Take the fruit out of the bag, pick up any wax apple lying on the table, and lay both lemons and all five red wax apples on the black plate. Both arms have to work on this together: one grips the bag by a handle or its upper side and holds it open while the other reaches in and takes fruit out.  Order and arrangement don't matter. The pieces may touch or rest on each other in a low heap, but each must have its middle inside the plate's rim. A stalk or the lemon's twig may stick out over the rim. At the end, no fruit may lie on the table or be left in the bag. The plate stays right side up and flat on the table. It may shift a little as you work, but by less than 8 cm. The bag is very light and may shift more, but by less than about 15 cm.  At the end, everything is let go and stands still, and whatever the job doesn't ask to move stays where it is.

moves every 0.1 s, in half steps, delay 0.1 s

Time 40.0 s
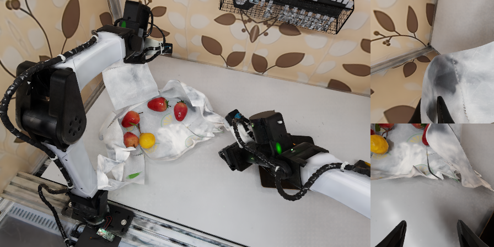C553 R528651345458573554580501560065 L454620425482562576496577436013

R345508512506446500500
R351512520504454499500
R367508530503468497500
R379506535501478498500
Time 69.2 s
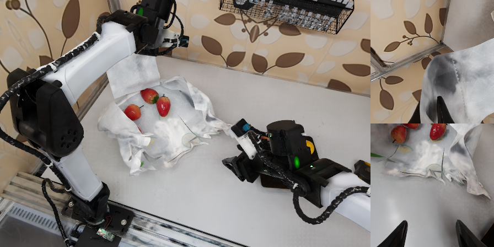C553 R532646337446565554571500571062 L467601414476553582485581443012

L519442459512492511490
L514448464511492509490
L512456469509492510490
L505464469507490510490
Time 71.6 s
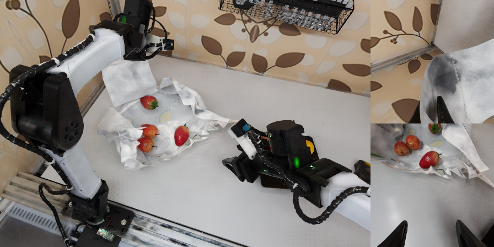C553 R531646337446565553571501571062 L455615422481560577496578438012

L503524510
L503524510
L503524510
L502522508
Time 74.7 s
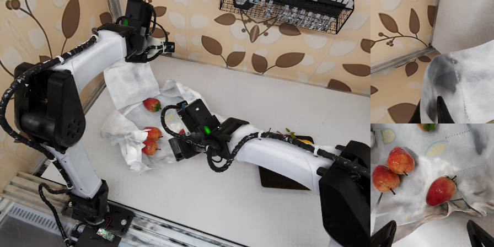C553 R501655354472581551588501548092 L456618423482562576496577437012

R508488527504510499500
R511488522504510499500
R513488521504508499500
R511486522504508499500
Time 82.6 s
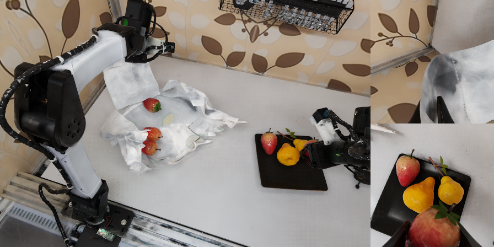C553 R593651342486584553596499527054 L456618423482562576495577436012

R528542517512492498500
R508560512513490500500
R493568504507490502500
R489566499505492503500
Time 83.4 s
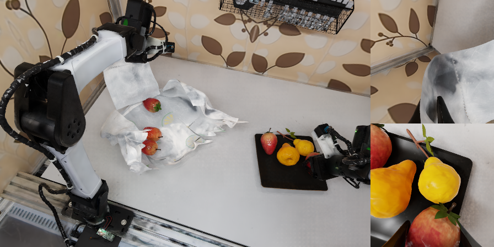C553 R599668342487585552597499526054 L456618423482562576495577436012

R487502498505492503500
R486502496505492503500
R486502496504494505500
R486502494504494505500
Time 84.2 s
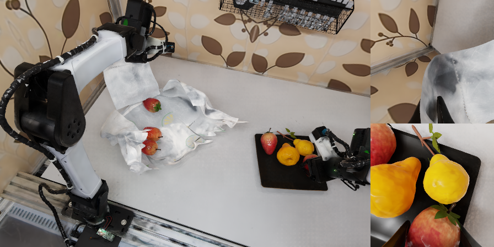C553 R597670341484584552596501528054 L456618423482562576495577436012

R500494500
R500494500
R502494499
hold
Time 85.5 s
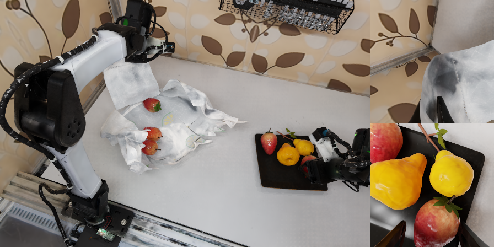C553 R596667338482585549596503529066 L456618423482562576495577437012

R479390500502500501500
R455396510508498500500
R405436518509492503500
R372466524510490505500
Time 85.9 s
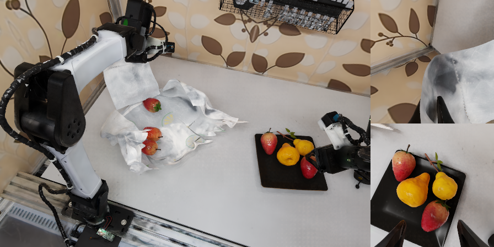C553 R593650340482582555595500531066 L456618423482562576495577437012

R355486523508490506500
R356496523510492505500
R358496522510492505500
R358494527512492505500
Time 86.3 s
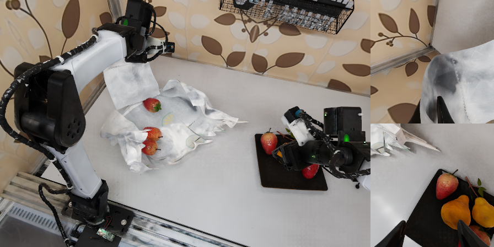C553 R566647342471579554589501546066 L456618423482562576495577437012

R354494530514490506500
R351500531512490505500
R350498537512488507500
R346490543515486508500
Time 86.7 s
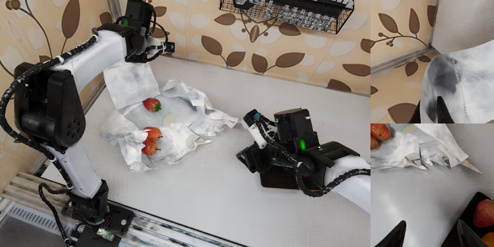C553 R540649341462577552581501559066 L456618423482562576495577437012

R347486553515488508500
R347492555511488507500
R358500568505492503500
R367510578500496500500
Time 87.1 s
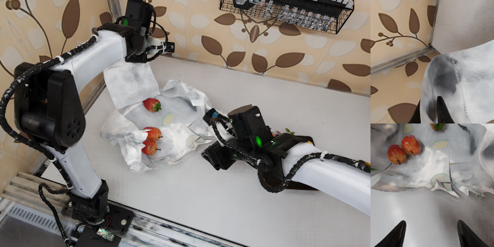C553 R515650346453574547572501570066 L456618423482562576495577437012

R380508593499502496500
R391512596496506493500
R396508571496508493500
R398510544496506495500
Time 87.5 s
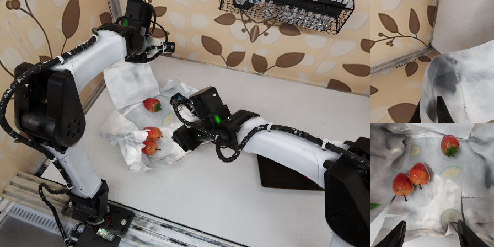C553 R494649361451574546569501572066 L456618423482562576495577437012

R412514493496504495500
R421518461497502497500
R443522449496502495500
R451522456496502495500
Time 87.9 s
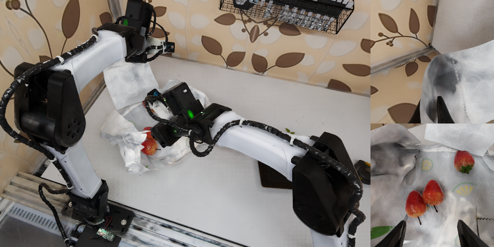C553 R479648359449574545567501574066 L456618423482562576495577437012

R468522472496504495500
R476520482499504496500
R486518496499506496500
R490518501499506496500
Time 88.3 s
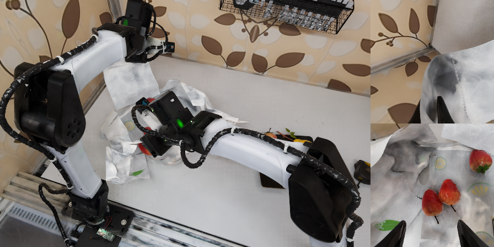C553 R474648353449574543565501576066 L456618423482562576495577437012

R493518504499508496500
R494518506499506498500
R494516506501506498500
R492516507501506498500
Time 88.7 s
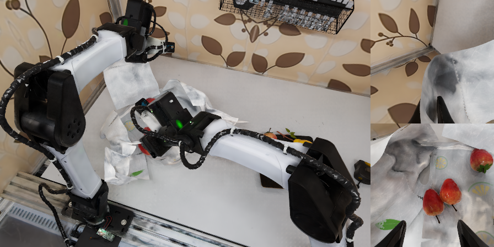C553 R474648353449575543565501576066 L456618423482562576495577437012

R491514505
R493510504
R495500506
R498492507
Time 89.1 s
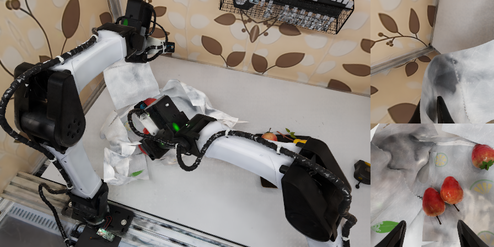C553 R474651353452576543566500575066 L456618423482562576495577437012

R497492505
R499496502
hold
hold
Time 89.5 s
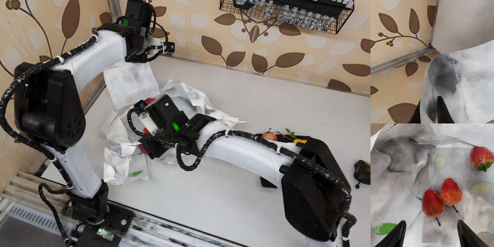C553 R473651353451575544567500574066 L456618423482562576495577437012

hold
hold
R502518499495504497508
R503534497492510494508
R497562497488514489500
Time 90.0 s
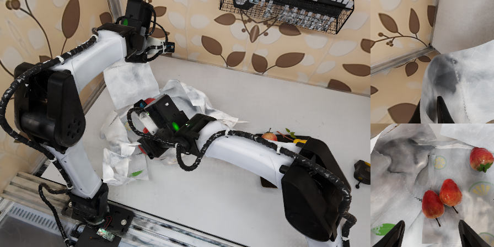C553 R473651353451575545568500574071 L456618423482562576495577437012

R490582495487514485500
R479586500490508488500
R475580508494504494500
R478566517496502495500
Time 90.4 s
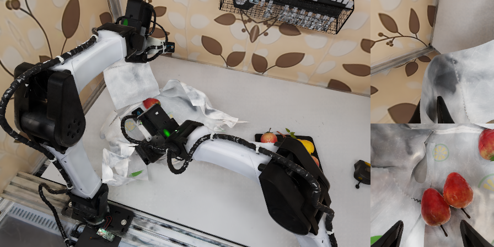C553 R470662354457579543571500570073 L456618423482562576495577437012

R477552526
R480534523
R487526519
R493516512
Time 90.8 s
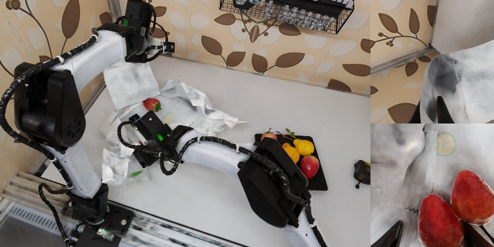C553 R467671356459581542571500570073 L456618423482562576495577437012

R497508509
R499504504
R501504504
R501504504
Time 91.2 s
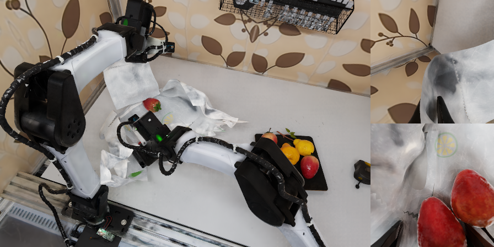C553 R466672357458580543571500570073 L456618423482562576495577437012

R501504502
R501504502
R502504499
R502504499
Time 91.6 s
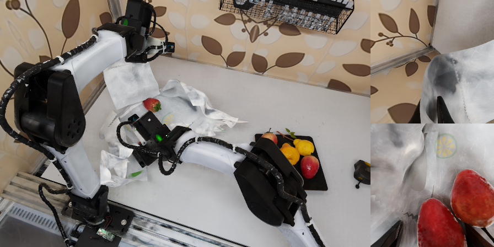C553 R466672357458580543571500570073 L456618423482562576495577437012

R501504498
R501504498
R502504499
hold
R502502499498500499494
R501502498498500499494
R501502498498500499488
R501500498498500499488
R501498498498500499488
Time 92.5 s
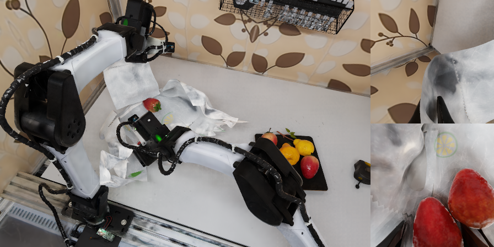C553 R466673357459580543572500570061 L456618423482562576495577437012

R501498498498500501488
R501500498500500500488
R501502498500500500488
R501502498500500500488
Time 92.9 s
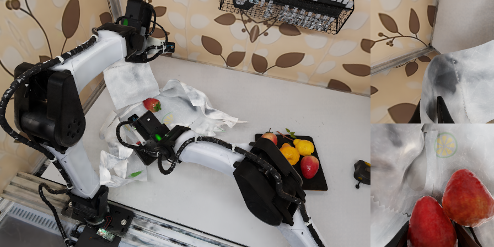C553 R466673357459581543572500570050 L456618423482562576495577437012

R501502498500500500494
R501502498500500500494
R505486496500500500494
R507472496500500500504
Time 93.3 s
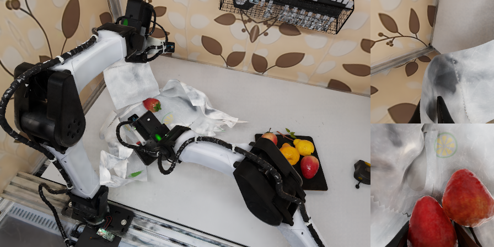C553 R466673357459581543572500570050 L456618423482562576495577437012

R514434498504498505500
R520396498509498510500
R548370492515496514500
R569350492518496519500
R595366484518494518500
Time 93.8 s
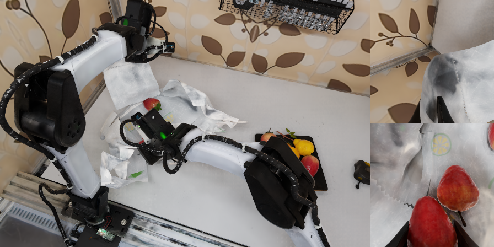C553 R472666355459581543572500570050 L456618423482562576495577437012

R609388481515492514500
R631426477509496508500
R643450475505500503500
R652462477504522499500
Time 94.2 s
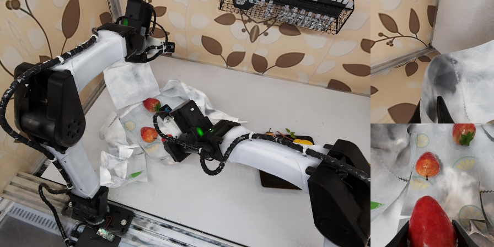C553 R493655351457579545573501568050 L456618423482562576495577437012

R652462477504544499500
R649462475506560498500
R654466476504574499500
R647474480502578499500
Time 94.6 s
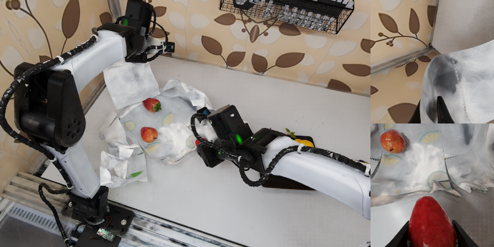C553 R517652346469580551585500552050 L456618423482562576495577437012

R645480487501582498500
R638486487499582498500
R640490485499580498500
R640492487499578498500
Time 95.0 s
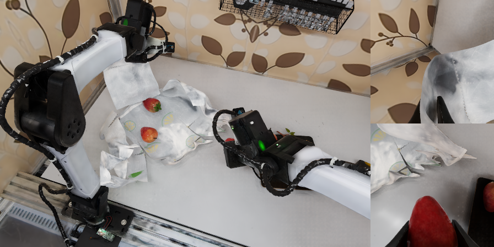C553 R537651343491581558599499516050 L456618423482562576495577437012

R638490487501576498500
R617490494504568499500
R599492497506560500500
R572504503509542501500
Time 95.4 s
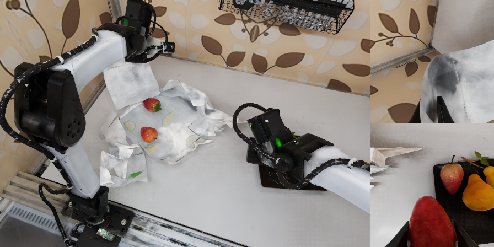C553 R556652343512582556598499480050 L456618423482562576495577437012

R555516508511528503500
R534538508513516500500
R519548513513508500500
R510552512510504499500
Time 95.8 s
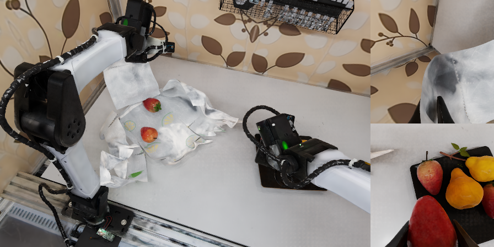C553 R563658342519582554594500466050 L456618423482562576495577437012

R507552510508504498500
R510540505505504496500
R511532501503504495500
R509512501503504497500
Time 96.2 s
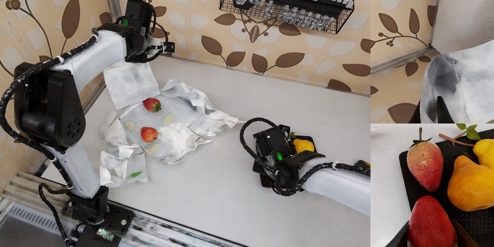C553 R564668341520583552594499466050 L456618423482562576495577437012

R509502503505504496500
R508494506506502498500
R508494506505502496500
R509494503505502496500
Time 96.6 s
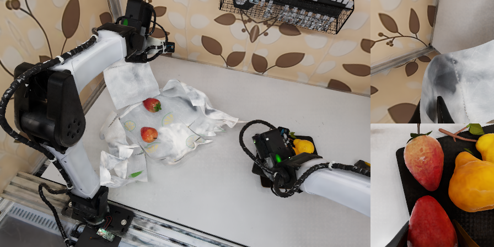C553 R564670341520583552594499465050 L456618423482562576495577437012

R509494503505502496500
R509494501
R507492502
R503492503
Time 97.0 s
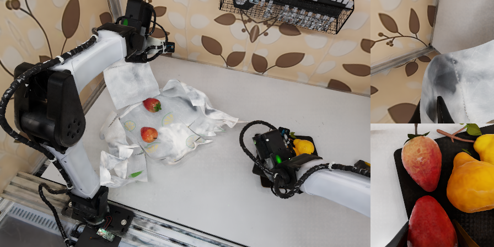C553 R565670341521582553594498465050 L456618423482562576495577437012

R502494501
R501494502
R500496500
R498496501
